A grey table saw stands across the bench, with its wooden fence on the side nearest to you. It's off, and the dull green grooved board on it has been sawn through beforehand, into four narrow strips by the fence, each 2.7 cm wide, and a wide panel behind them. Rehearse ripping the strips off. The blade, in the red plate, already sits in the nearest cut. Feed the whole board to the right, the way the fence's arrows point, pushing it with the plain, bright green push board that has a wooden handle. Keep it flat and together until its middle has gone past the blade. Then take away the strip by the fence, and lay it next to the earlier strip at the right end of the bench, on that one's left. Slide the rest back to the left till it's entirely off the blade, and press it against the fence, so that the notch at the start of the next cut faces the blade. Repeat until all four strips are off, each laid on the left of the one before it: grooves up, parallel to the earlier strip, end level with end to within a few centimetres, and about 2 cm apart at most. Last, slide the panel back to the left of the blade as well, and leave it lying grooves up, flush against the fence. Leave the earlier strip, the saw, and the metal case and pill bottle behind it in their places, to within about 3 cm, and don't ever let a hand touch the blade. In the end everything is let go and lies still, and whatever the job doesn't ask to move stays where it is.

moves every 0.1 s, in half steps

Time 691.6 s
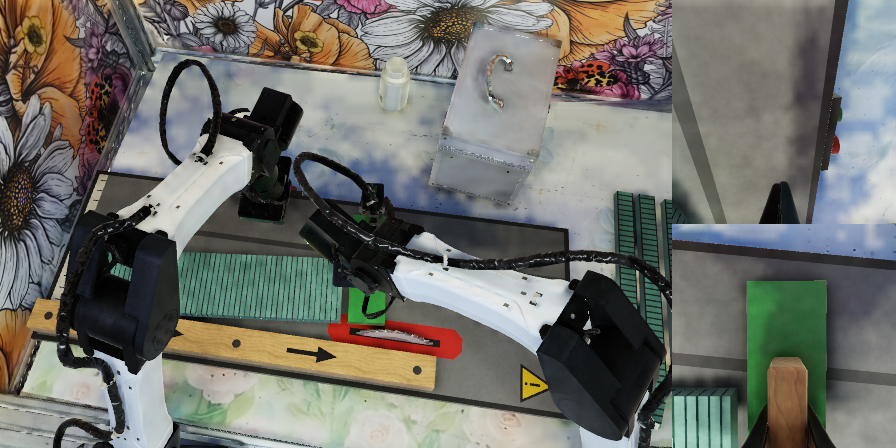C564 R509710332503591542600500495020 L471709358505598517516482597000

R502494500
R502496500
hold
hold
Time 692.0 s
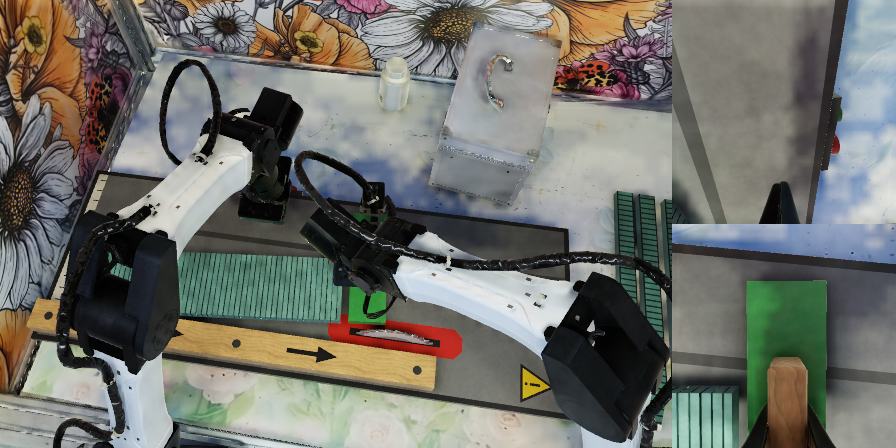C564 R509709332502591542600500495020 L471709358505598517516482597000

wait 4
R506506501
R514512499
R513510502500500500529
R503502504500500502529
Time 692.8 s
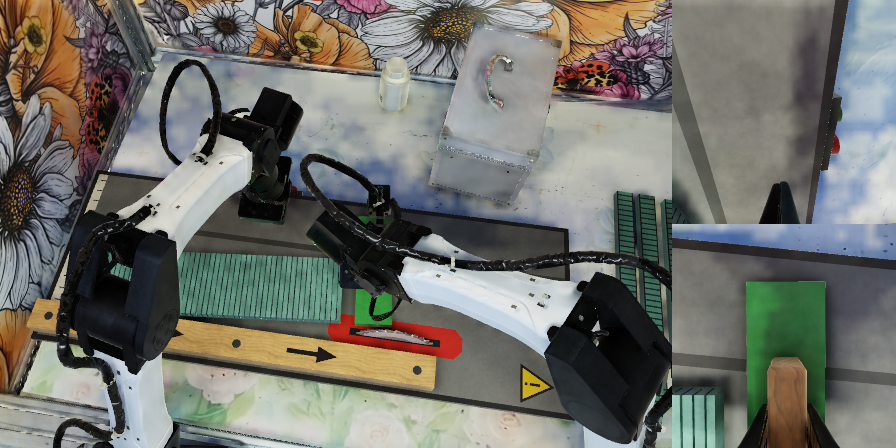C564 R511710332503591542600499494035 L471709358505598517516482597000

R499502504500500502524
R498512498
R497518494
R499520494493500497500
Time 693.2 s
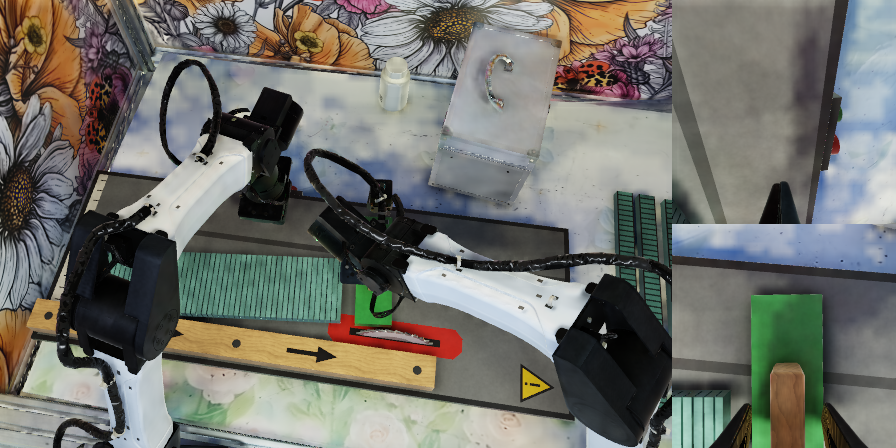C564 R511708333502590544600501494047 L471709358505598517516482597000

R499520494493500497500
R499520494493500497500
R499518494
R499518494
R504494489493500495500
R508466488493500495500
R506430491
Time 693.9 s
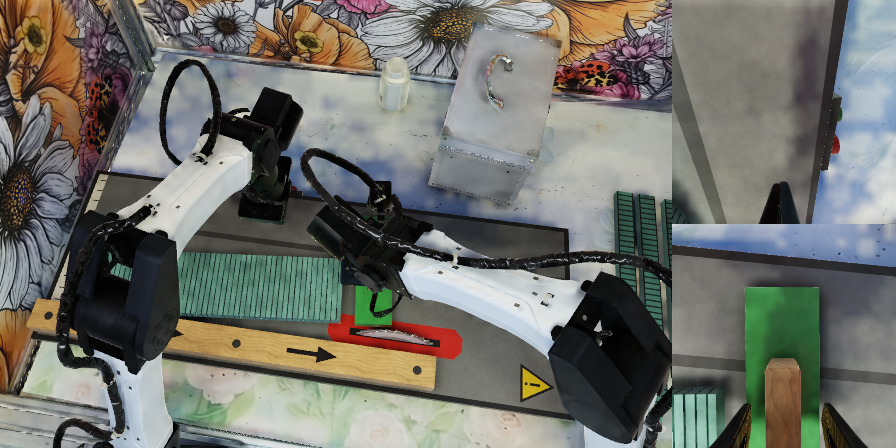C564 R512707332504591541600498494047 L471709358505598517516482597000

R506410491
R508414490
R533424482498500500540
R554432474498502500540
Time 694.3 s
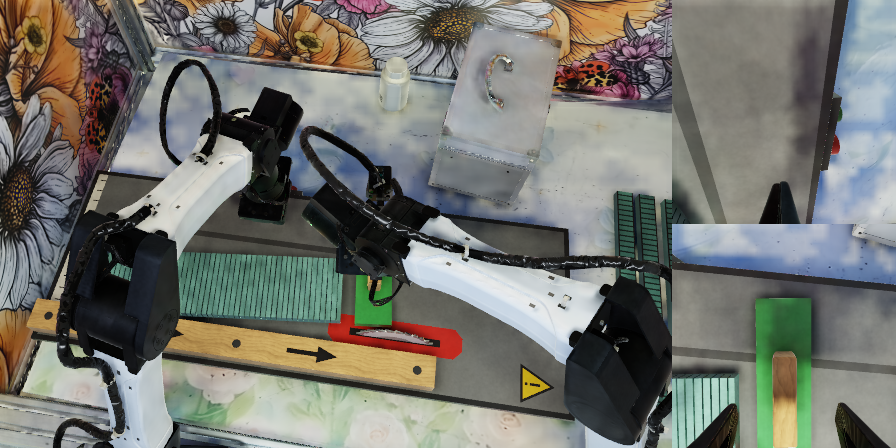C564 R512698332505591540600497494076 L471709358505598517516482597000

R574440470500502502527
R584450471503502504506
R588464470 L508494476496500501500
R584470471500500502500 L517488450492498501500
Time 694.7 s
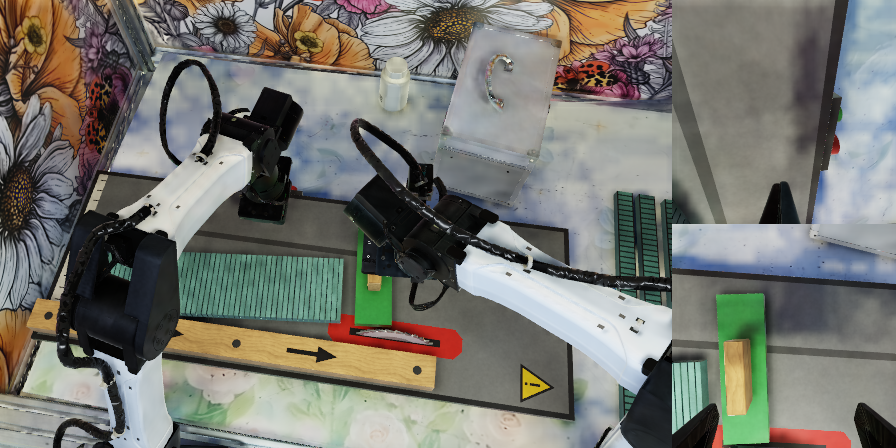C564 R525692328505591540600498491091 L471709358505598517516482597000

R582472471500500502500 L523486427488498502500
R583474467500500500500 L528484408484498503500
R585474464 L524482410486496502500
R585474464500500500500 L518484420486496502500
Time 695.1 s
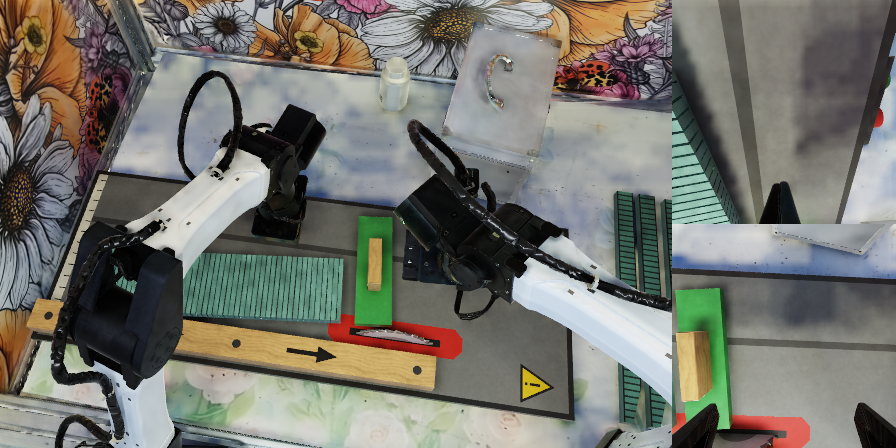C564 R538688324506592540599498489091 L477708347503599512518488598000

R583476467 L509506446490494502500
R583478467 L503526469494494499500
R583480465498498500500 L497534482496494499500
R577480466 L498532490
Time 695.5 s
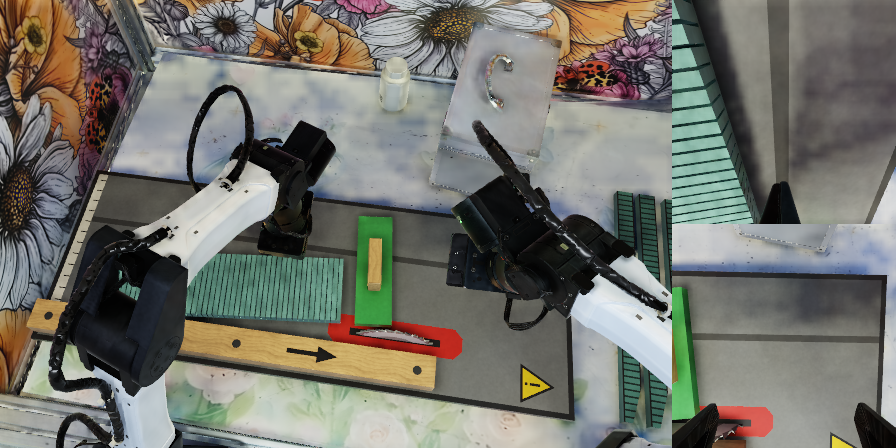C564 R552685320507592540599499486091 L479711343502600509518491598000

R554486472 L501522494
R544490476 L499516486494496499500
R539492479500496500500 L498512480490498500500
R539492481 L496510476488498500500
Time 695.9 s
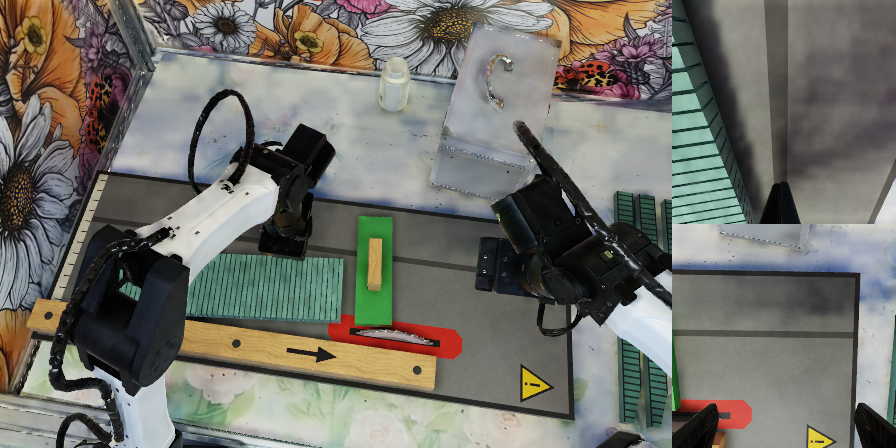C564 R560683318507592539599498486091 L479713343503600509517490598000

R536490483 L495510472488498500500
R522492486 L495510474488498500500
R518496487502498502500 L495510472488498500500
R516496487 L495510472486498501500
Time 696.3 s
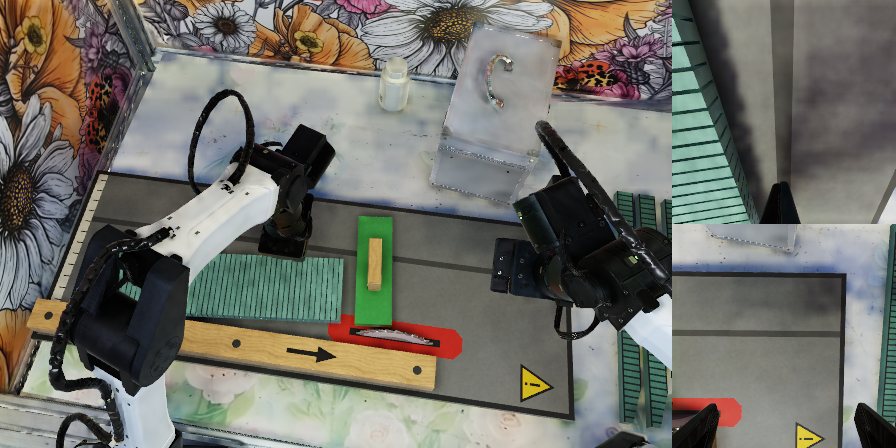C564 R563682317507592540599499486091 L479713342503600508517491598000

R518494489 L495510470486498501500
R519492491 L494510469486498501500
R519494491502500502500 L495510470486498501500
R517494491 L495510470486498501500
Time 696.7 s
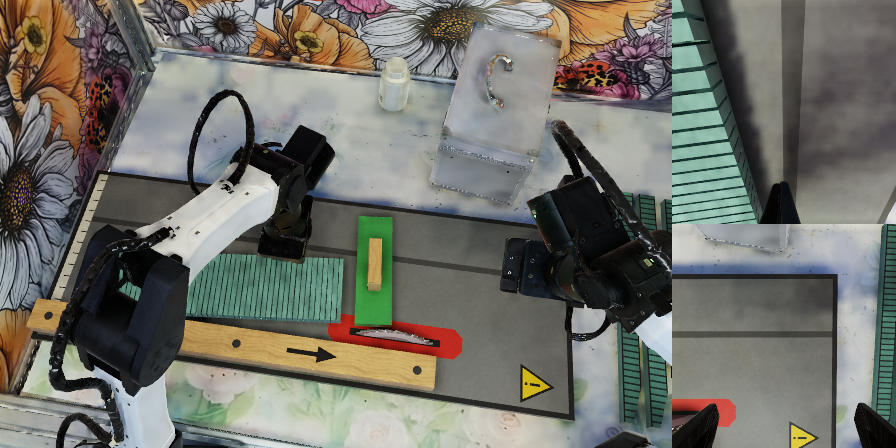C564 R566681317507591540599499485091 L479713341503600506517493598000

R512496490 L495510472488498500500
R506498491 L495510474488498502500
R503498491 L496510476488498502500
R503500491 L494508477488498502500
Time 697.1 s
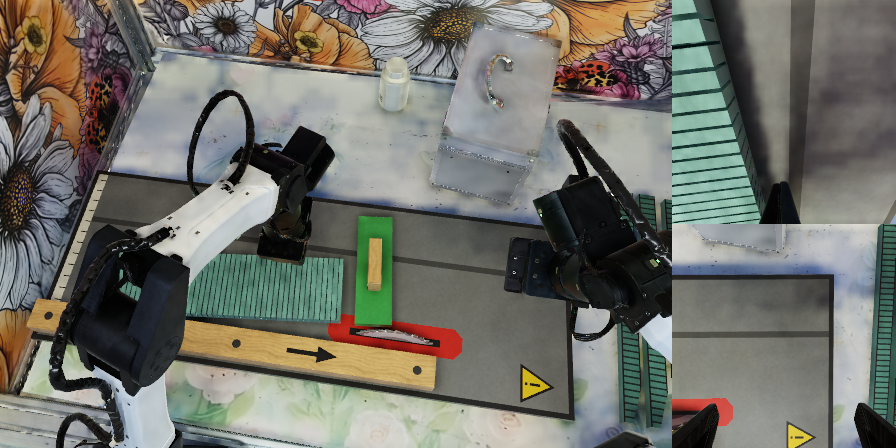C564 R567681317507591540599499485091 L478713340503600504517495598000

R503500491 L494508481490496502500
R503500491 L498506486494498501500
R501498494 L498504490
L497504494
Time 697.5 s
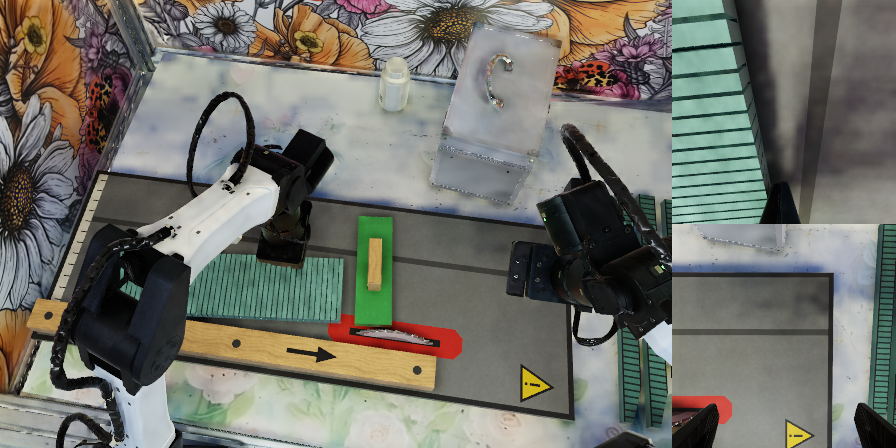C564 R567680316506591541599500485091 L478714338502600502516498599000

L498502498
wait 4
L495502485492500501500
L490502469486500502500
L488500455481500506500
L484500444477502506500
L478498433471502509500
L474498423467502510500
L470496410461502511500
L467494398455502512500
L466492392453502512500
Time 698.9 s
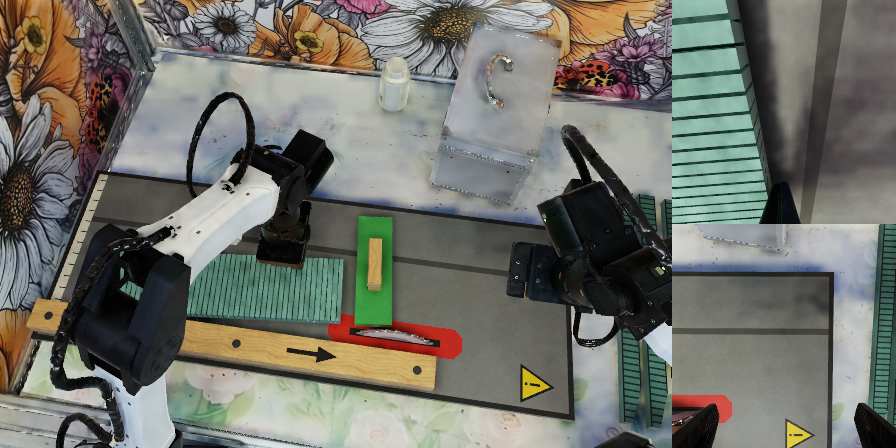C564 R567681316506591541599500485091 L478714337502600500516500599000

L466490388451502513500
L466490392451502513500
L467488396455502512500
L468488400457502512500
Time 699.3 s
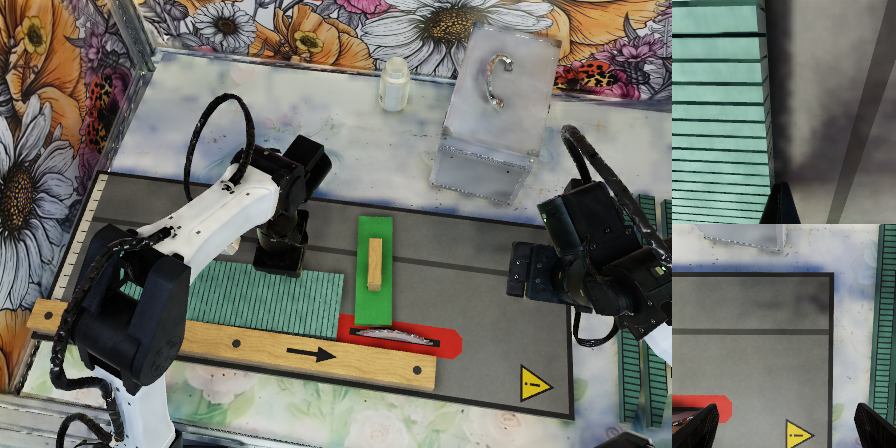C564 R567681316506591541599500485091 L477714332501600492515508599000

L469486408459504511500
L470486410461504511500
L472484412461504511500
L472484412461502511500
